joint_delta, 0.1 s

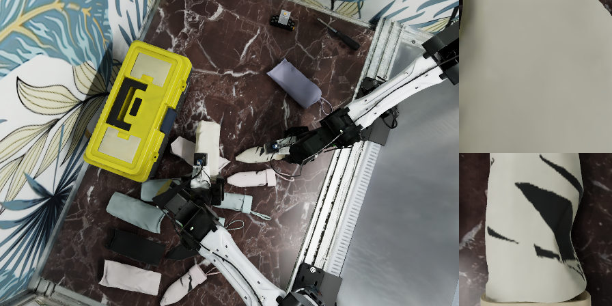R joints 54 81 33 -17 11 21, 198 -89 22, 39 23 -89, 50 -87 -1, 51. L joints -21 112 82 -37 28 44, 385 69 81, 12 -56 -82, -95 -30 7, 66. Camera 312 72 909, 4 -11 -99, -94 -35 0

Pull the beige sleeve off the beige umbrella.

R526552514572584587465 L459418405631412322459
